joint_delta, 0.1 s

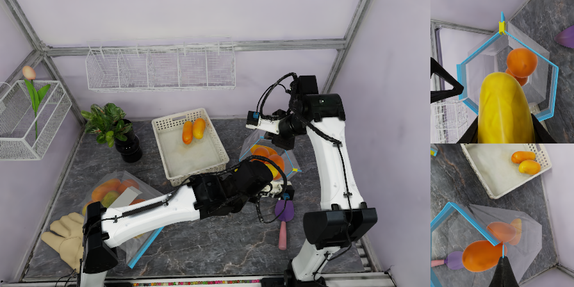R joints 3 99 120 -87 -20 -74, 363 -231 309, 39 37 -84, 92 -24 32, 1. L joints -72 115 114 -35 -34 58, 260 -190 275, 72 -47 -51, -53 11 -84, 45. Camera -121 -60 875, 63 -1 -77, -3 -100 -1

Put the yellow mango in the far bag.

R500500500500500500499 L502510511541495499495
